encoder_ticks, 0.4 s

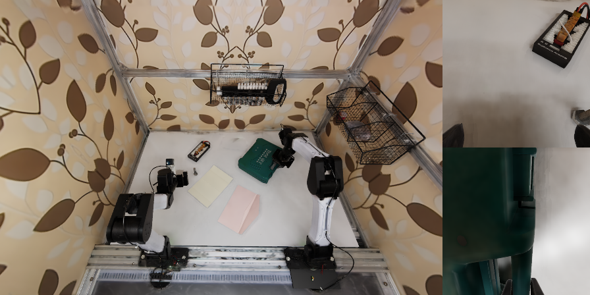R joints 5 127 102 -61 -6 43, 441 -241 44, 8 12 -99, -60 -79 -14, 15. L joints 0 88 24 31 2 -4, 375 300 62, 84 -4 -54, 1 -100 9, 94. Camera -125 61 893, 63 1 -77, 1 -100 0
2110,3490,3209,1357,1977,2540,15,2048,3051,2319,2398,2072,2005,94

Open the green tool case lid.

2150,3593,3455,1129,2076,2579,0,2048,3051,2319,2398,2072,2005,94
